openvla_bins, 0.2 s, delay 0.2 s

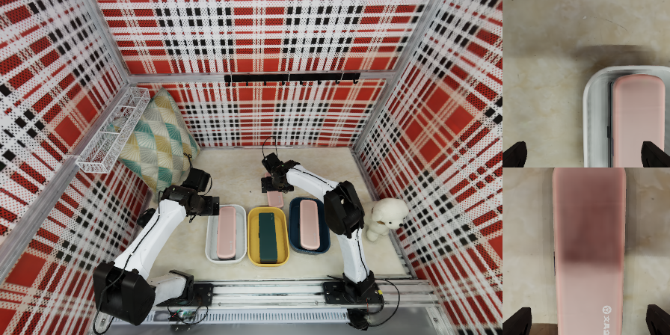R 114 98 976, -1 34 94, 100 -6 4, 87. L -184 161 799, 1 32 95, 100 -3 0, 87. Camera 888, -1 -63 -77

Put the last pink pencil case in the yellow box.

129 135 136 128 130 128 255 128 128 128 128 128 128 255
